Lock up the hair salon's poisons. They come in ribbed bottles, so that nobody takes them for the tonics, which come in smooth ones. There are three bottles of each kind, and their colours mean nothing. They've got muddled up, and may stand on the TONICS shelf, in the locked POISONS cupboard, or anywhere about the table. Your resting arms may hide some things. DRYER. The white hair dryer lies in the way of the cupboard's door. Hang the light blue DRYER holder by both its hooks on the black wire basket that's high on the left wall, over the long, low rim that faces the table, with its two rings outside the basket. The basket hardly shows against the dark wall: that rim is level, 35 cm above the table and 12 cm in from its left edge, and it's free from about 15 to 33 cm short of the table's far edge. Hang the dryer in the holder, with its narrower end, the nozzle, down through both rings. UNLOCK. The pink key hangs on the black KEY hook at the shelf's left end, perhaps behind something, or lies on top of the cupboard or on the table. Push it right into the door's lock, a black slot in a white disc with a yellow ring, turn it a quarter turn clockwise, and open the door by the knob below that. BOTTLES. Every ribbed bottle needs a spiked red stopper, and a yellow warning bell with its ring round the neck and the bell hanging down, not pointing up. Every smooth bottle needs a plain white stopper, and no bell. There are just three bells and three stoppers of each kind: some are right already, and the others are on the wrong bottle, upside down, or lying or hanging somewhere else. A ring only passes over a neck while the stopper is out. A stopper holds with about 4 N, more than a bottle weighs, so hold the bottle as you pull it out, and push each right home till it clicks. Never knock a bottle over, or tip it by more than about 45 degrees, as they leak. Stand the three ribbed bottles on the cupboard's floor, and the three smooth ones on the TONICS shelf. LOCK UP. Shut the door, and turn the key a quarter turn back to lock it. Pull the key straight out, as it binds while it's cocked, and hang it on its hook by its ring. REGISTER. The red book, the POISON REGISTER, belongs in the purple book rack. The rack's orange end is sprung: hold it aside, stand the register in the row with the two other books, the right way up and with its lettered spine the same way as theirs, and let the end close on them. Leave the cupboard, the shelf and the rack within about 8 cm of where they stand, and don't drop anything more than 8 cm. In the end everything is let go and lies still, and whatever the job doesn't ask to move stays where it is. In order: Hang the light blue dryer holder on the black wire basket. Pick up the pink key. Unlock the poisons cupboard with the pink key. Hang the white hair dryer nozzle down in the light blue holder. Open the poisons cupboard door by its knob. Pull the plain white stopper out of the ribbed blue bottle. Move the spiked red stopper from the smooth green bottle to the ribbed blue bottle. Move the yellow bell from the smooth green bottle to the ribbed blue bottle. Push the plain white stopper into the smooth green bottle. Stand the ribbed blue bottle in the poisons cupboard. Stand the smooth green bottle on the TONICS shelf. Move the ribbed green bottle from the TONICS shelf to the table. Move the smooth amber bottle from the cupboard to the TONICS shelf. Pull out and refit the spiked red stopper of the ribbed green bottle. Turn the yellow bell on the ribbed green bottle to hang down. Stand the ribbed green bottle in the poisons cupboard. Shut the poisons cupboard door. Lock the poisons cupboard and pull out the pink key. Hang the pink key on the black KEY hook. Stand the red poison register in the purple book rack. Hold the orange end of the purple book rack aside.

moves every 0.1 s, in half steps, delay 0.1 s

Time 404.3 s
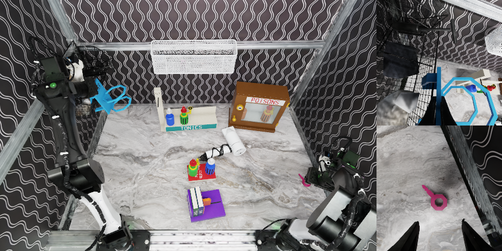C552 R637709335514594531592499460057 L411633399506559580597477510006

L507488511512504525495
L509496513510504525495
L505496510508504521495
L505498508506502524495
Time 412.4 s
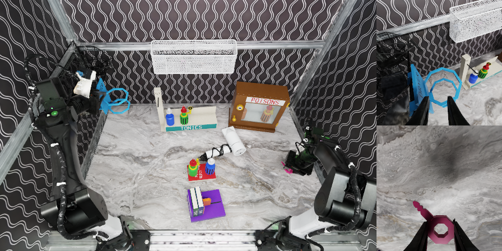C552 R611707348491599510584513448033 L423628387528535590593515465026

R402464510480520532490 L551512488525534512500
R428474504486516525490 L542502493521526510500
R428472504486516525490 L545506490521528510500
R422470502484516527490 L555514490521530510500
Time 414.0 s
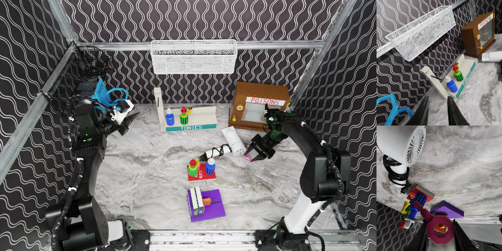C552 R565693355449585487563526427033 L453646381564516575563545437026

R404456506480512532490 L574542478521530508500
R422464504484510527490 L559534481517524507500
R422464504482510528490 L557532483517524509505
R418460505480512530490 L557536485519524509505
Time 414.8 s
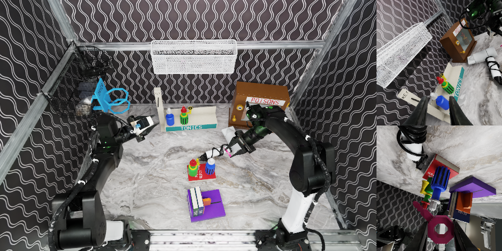C552 R543686356431569478552525418033 L471655377579510561543561434030

R407452515481510536490 L567558483515530509500
R399446518479508538490 L571566480515532511500
R399444522477510540490 L567564481517534511500
R407444521479510540490 L561556479517532511500
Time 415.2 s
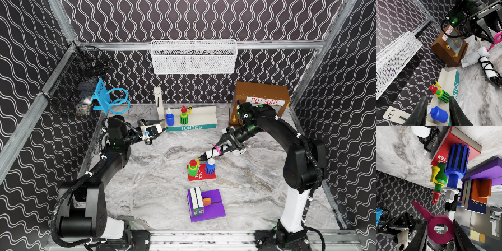C552 R529681359422557474546523414033 L482662375587509549530569434030

R414440525477508540490 L561554479517532511500
R422438528477506540490 L556552477517532511500
R428440530479506538490 L553550480515530511500
R447452518482504531490 L537540485511522507500
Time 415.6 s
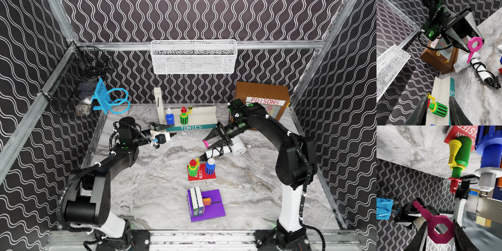C552 R518676363414542472539520410033 L490669373593510536516576437030

R457452515484502527490 L523522490506514504500
R465452519488500527490 L511510493504510502500
R470456520490500525490 L508508495500506502500
R473460514490498523490 L508510495498506500500
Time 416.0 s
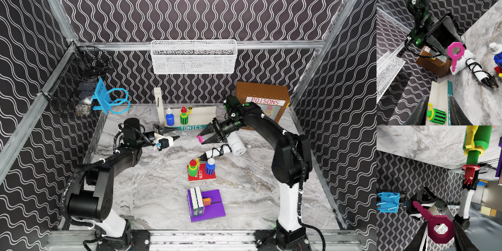C552 R513672366410532472535516408033 L492670372594510533512580441031

R475464510492498521490 L508510497496506500500
R477464508492498521490 L506510498494504500500
R477466508494498521490 L506510498494504500500
R479466508494496521490 L504508496494502500500
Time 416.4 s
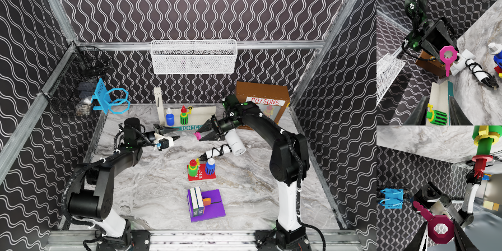C552 R511670367408527471533514407033 L493670372594510532511580441030

R481470508495496518490 L502508498
R484474503497496514490 L500506498
R488476499499496514490 L500506500
R490476497501496512490
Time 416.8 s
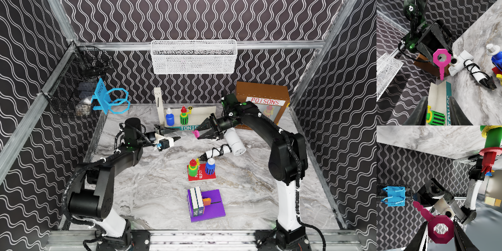C552 R510669369407524471532512406033 L493671372595511531511579439031

R490476497501496512490
R492478495501496512490
R494482496503496510490
R496486496502496506490
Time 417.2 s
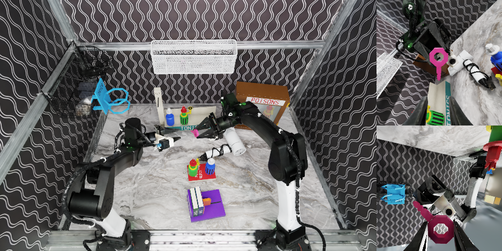C552 R509667369407521470533513407033 L493671372595511531511578439031

R498492498
R500496500
R500504498
R500508500
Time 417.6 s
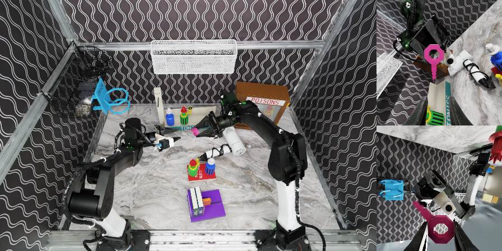C552 R509665368407519469534515407033 L493671372595511531511578439031

R500506500
R500504500
hold
hold
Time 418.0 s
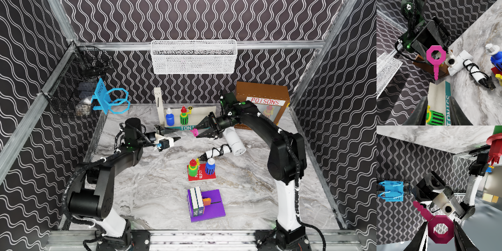C552 R509666368407519469534514407033 L493671372595511531511578439031

hold
L518498505
L537498509500500502500
L547498514
L542496521498496502500
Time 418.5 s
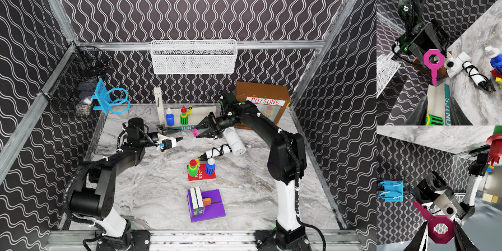C552 R509666368407519469534514407033 L499671371595512528508578439031

L530498522498492502500
L516498519498492502500
L511500515498492502500
L511502515496494502500
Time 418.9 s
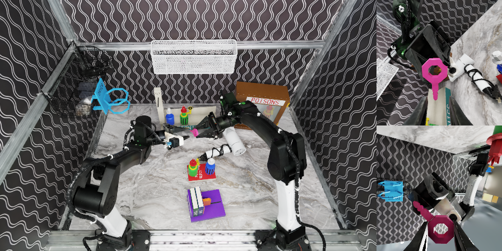C552 R509666368407519469534514407033 L503671373595512529508579439031

L513504513496494502500
L515504513496494502500
L515504513496494502500
L515502513496494502500
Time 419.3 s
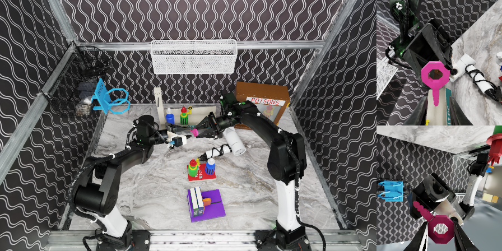C552 R509666368407520469534514407033 L506671374595513530508579439031

L509500511
L503502510
L499502510
L499502508
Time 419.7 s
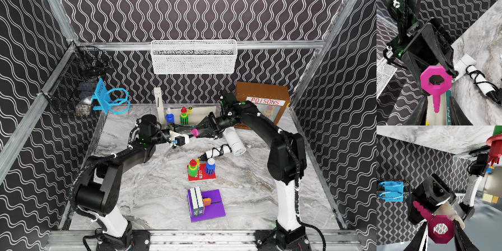C552 R509666368407520469534514407033 L507671374594514530508578438031

L499502508
L498502506
L498500506
hold
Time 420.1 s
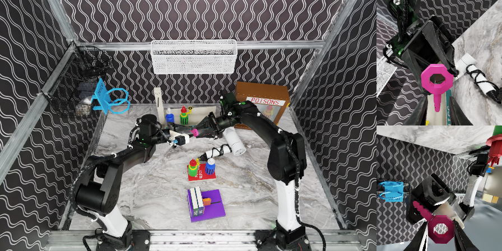C552 R509666368407520469534514407033 L507671375594515531509578438031

hold
L500502500500500500470
L498502500500500500470
L500500500500500500489
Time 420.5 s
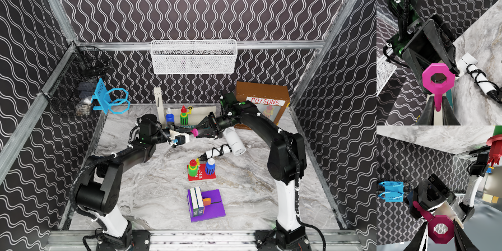C552 R509666368407520469534514407033 L507671375594515532509578438008

L500500500500502500493
L500500500500500500493
L500500500500500500493
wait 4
R502498500500500502514
R502498500500500502514
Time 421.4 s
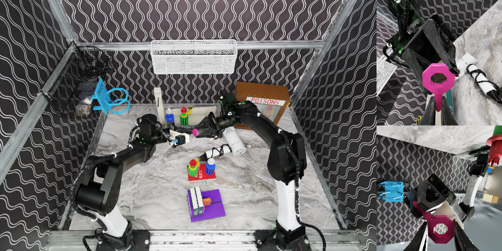C552 R509666368407520469534514407036 L507671375594515532509578438008

R502500500500500502511
hold
R521496506
R541492511
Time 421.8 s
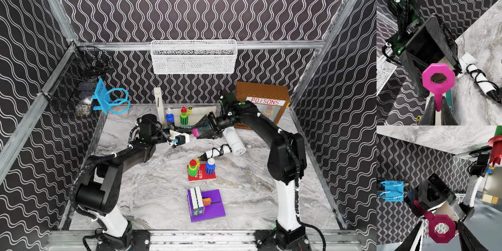C552 R509666368407520469534515407046 L507671375594515532509578438008

R555476516510500497500
R568476517517500493500
R558480503525500486500
R543484491530498480500
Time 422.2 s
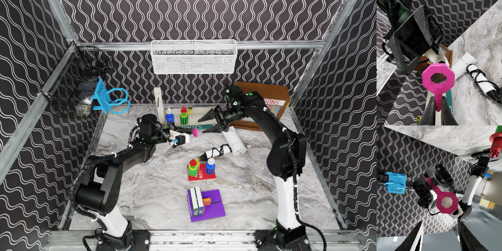C552 R517658372407523473533528410046 L507671375594515532509578438008

R531492484534498475500
R527482482542498475500
R525476482550498474500
R525476482552498474500
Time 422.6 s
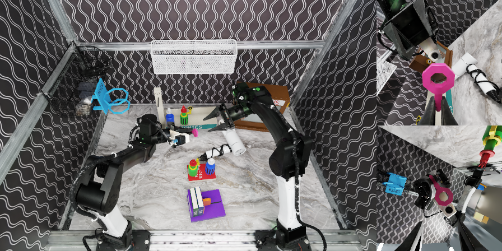C552 R521656371410538478537539416046 L507671375594515532509578438008

R521490484552498472500
R517506487550498470500
R513516491550496468500
R514518495552496468500
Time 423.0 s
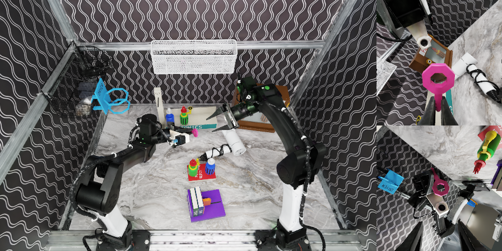C552 R523654366417554489545554429046 L507671375594515532509578438008

R512520497554496468500
R512520497556496467500
R510520499556496469500
R508520503558494469500
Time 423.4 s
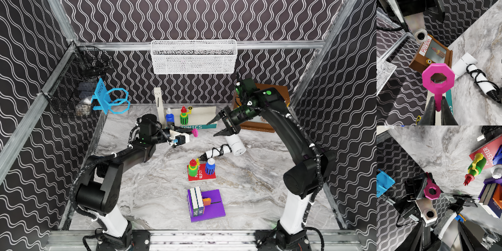C552 R524656363425566498554560442046 L507671375594515532509578438008

R508520505558494469500
R507520509558494471500
R505520512558494471500
R503518514560494471500
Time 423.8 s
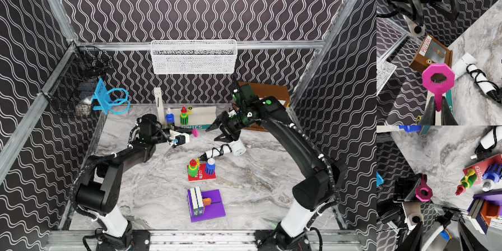C552 R524660359434574510565564459046 L507671375594515532509578438008

R499514516560492471500
R499512516560492473500
R498506520560492473496
R498504522562494473500
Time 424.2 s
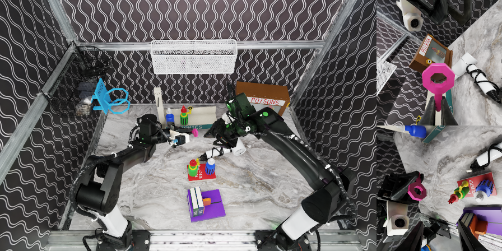C552 R522663356442578524576562479045 L507671375594515532509578438008

R494498525562492475500
R492496527562492475500
R492490531562492475500
R490486531562492475500
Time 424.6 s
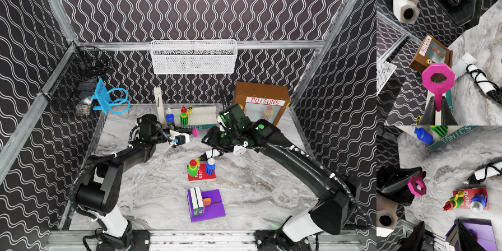C552 R520665355449577538584555500043 L507671375594515532509578438008

R488480531560492475500
R489476533560490475500
R487470535560490477500
R487466535560490475500
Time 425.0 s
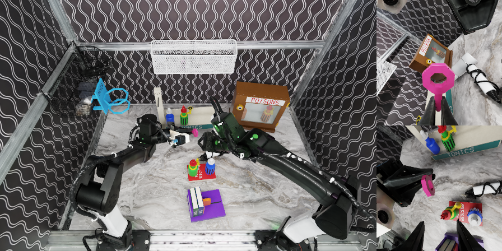C552 R517665356454572552588542520043 L507671375594515532509578438008

R483458535560490475500
R483452535560490475500
R491462533545496482500
R500474528531500489500
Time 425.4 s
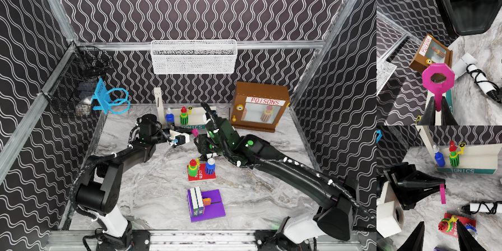C552 R513661358456563564590526536043 L507671375594515532509578438008

R506482526520504494500
R506488520514506497500
R505488518512506499500
R505490516510506499500
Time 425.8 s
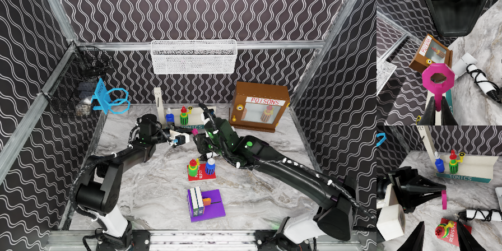C552 R513660359458561567590522537043 L507671375594515532509578438008

R503492514508504499500
R503496508506504500500
R500498506
hold
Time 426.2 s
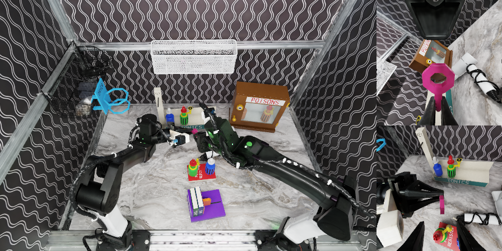C552 R514659361459558570591520536043 L507671375594515532509578438008

hold
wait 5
R493510511
R486520523
R480526532
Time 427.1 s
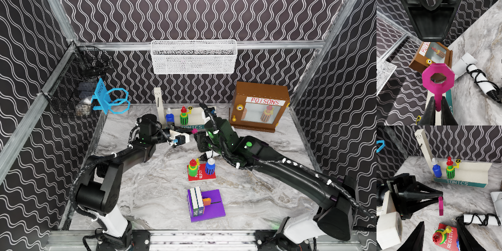C552 R513659362459558571591520536043 L507671375594515532509578438008

R479530534
R482522531
R488506525
R488500521
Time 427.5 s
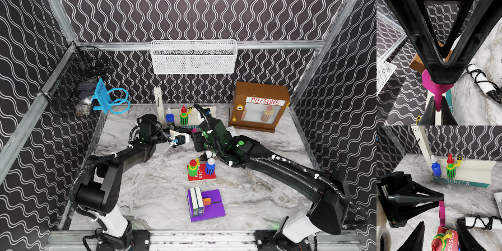C552 R511665365461559570592518536043 L507671375594515532509578438008

R488500521
R486504523
R486504523
R486502523
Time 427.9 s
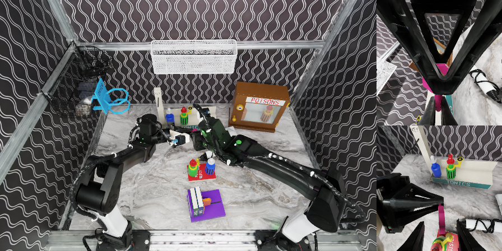C552 R510666367461560570592518536043 L507671375594515532509578438008

R486496521
R487492517
R491490515
R493490511
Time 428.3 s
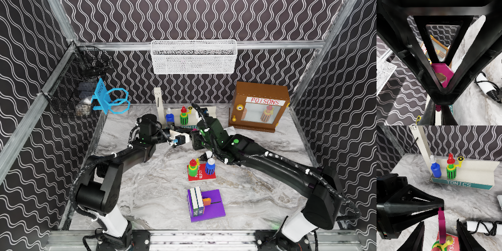C552 R509667368461559570592518536043 L507671375594515532509578438008

R493490511
R493490511
R495492508
R496498504
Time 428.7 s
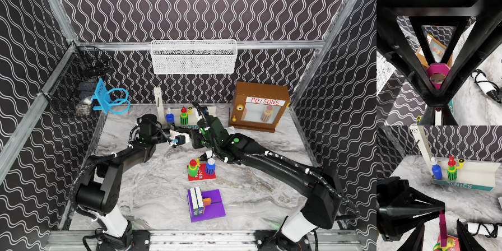C552 R508666370459558570591520536043 L507671375594515532509578438008

hold
hold
R500502500498500500460
R500500500498500500460
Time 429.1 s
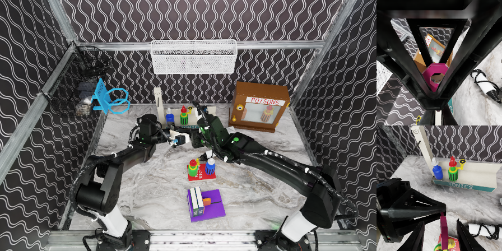C552 R508666370459558570591520537020 L507671375594515532509578438008

R500500502498500500481
R496498498498498500495
R498498498500500500495
R498498498500500502495
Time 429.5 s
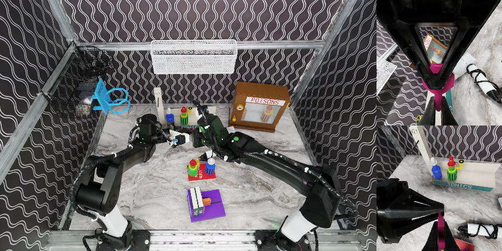C552 R509666370460559570591519536007 L507671376594515532509577437008

hold
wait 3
L500502498500502500527
L500500498500502500527
L500500498500502500520
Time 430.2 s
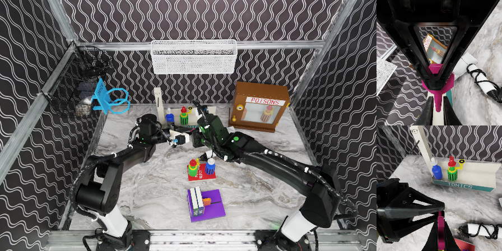C552 R508666370458559570591520537007 L507671376594515532509578438034

R504502500
R523494486502500494495 L481498493
R544484474505500488495 L463496487
R571488484512498475495 L438494479494498500500
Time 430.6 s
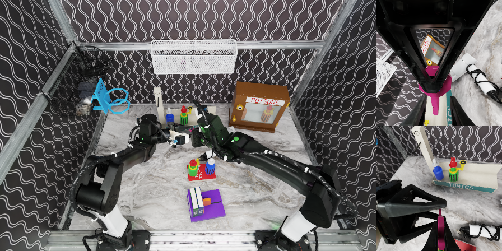C552 R509666369458558570591520537007 L506671375594514531508578438034

R594492501521498464495 L417494470488494503500
R579500510517500467495 L436500473488496503500
R584512519521500460495 L470514480474494506506
R582512522523498458495 L499532488461488509506
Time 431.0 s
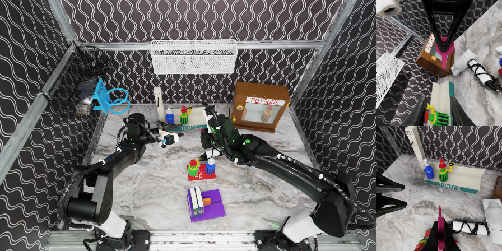C552 R521665370466558574592503540006 L496668373593516534510577436038

R569510515519496464495 L505534492463488509500
R578498522523498464495 L518532505461484511500
R580492524529496462495 L527530514459480511500
R568494519524498468495 L523526516467482509500
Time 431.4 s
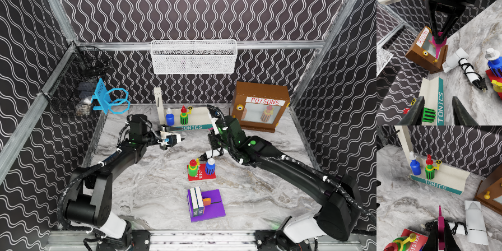C552 R532668373474556579590485541006 L500671372590525535510567426040

R574494520525498464495 L532546522461478511509
R576494524527496462495 L540568529453474514509
R566496517524496468495 L536562525459478513500
R570494521523498466495 L540562525459478513500
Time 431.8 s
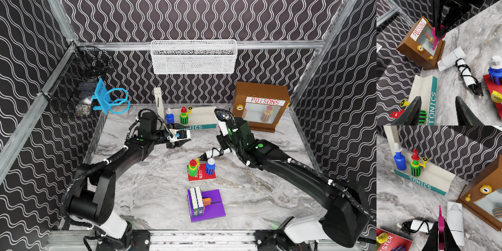C552 R541670376481552583586469540006 L507676374587535535511556418048

R566490521525496466495 L540564527459476515500
R562492519524496468495 L540558529463478513500
R570492521525496466495 L548568522461478515508
R568490521527496464495 L548572520459476515508
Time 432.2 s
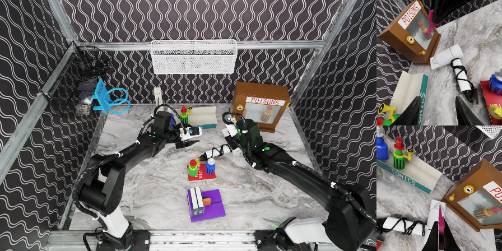C552 R551671380486547587580454537006 L515682376582545535514544411052

R562490517524496468495 L544564521461478515500
R562490519525494466495 L547568516459478517500
R566488523527492464495 L549570514457476519500
R556488518524492468495 L539564511463478517500
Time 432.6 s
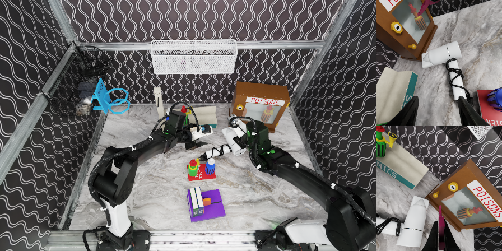C552 R562672383494540592571437532006 L525689379577555533518530406056

R558488519525492466495 L540570503459478519507
R562484521529490462495 L542574499456478522507
R547486514524490470495 L530560502463480519500
R549488516524490468495 L527560492462480521500
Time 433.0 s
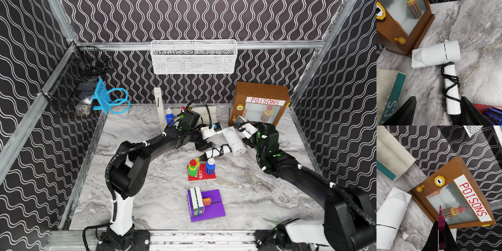C552 R574674387499532595559424526006 L535695380571565528522517404062

R541486517524488470495 L517560487462480521500
R541494517522490468495 L521556490464482521500
R529500512514492477495 L509552489471486518500
R519502511512492479495 L495546488477488516500
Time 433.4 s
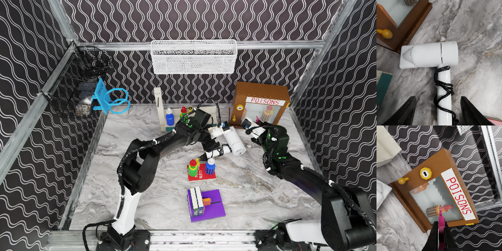C552 R582672390500522598547414519006 L540700378565573522527505404062

R517500507511492481495 L487536493485490511500
R523504508511494481495 L488528499489492509500
R521508506507494483495 L492524501493494507500
R516510505507494485495 L492524503494496506500
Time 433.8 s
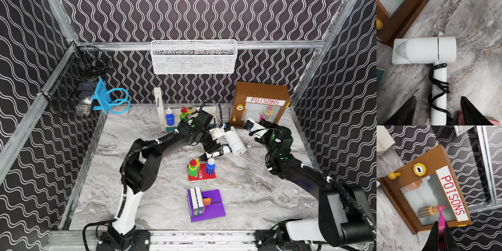C552 R586671391500516599541410515006 L539701377563575521529502404062

R512508503505496488495 L494522502494496506500
R512510501505496488495 L496516500496498504500
R514510503505496488495 L498506500
R512512501503496490495
